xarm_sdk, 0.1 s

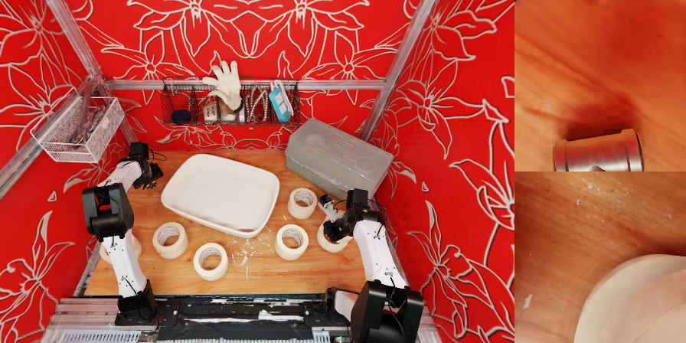R 248 -313 106, 35 17 -92, 44 -90 0, 23. L 508 439 73, 41 30 -86, 60 -80 0, 74. Camera -133 -54 880, 65 0 -76, 0 -100 0
right.set_servo_cartesian([248.3, -313.2, 106.4, 179.7, -23.0, 26.4])
right.set_gripper_position(221)
left.set_servo_cartesian([508.0, 439.0, 72.9, 179.8, -30.5, 36.8])
left.set_gripper_position(717)

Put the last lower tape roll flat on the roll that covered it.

right.set_servo_cartesian([253.6, -312.9, 73.6, 178.4, -22.3, 27.3])
right.set_gripper_position(104)
left.set_servo_cartesian([522.1, 449.7, 41.2, 180.9, -30.6, 45.5])
left.set_gripper_position(722)
